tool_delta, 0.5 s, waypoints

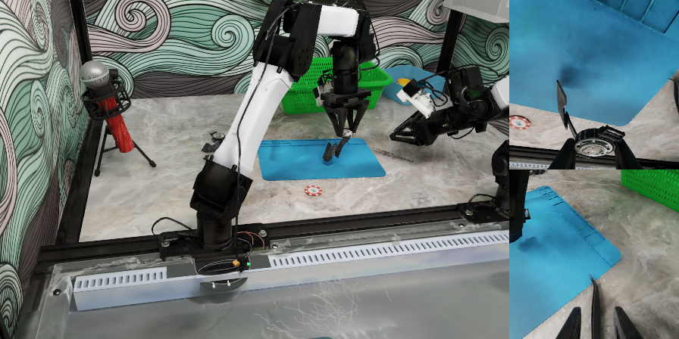R 360 491 1011, -71 52 48, 55 -2 83, 30. L 224 465 980, 10 98 -16, 89 -2 45, 36. Camera 557, 1 51 86, 100 -2 0

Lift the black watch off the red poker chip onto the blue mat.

R493496501503499502501 L500500500500500500496
